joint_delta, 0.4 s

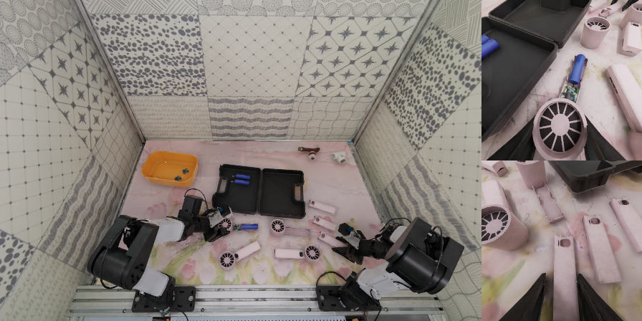R joints -46 87 28 -46 -43 -111, 175 -324 18, 36 60 -71, 85 -52 -1, 43. L joints -19 86 25 6 36 40, 246 118 31, 24 -72 -65, -94 -34 2, 58. Camera -120 62 886, 64 -1 -77, -1 -100 1

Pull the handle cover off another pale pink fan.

R499496500498497497501 L500500500500500500482
